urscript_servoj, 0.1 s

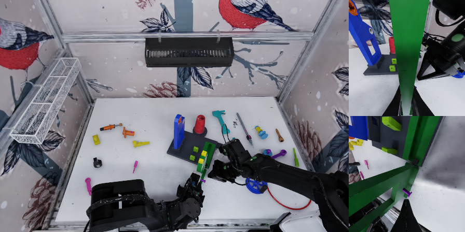R joints 33 80 40 -20 -21 47, 229 -81 71, 17 56 -81, -9 -81 -58, 0. L joints -78 101 25 56 -52 -16, 201 -20 105, 89 -41 -20, -41 -91 -1, 16. Camera -126 71 876, 65 0 -76, -1 -100 0
servoj([0.5738, 1.4049, 0.6987, -0.3532, -0.3701, 0.8158]) # right
rq_move(255) # right
servoj([-1.3535, 1.7644, 0.4412, 0.9858, -0.9130, -0.2752]) # left
rq_move(211) # left

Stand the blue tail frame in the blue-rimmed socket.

servoj([-1.3509, 1.7648, 0.4409, 0.9999, -0.9106, -0.2790]) # left
rq_move(255) # left
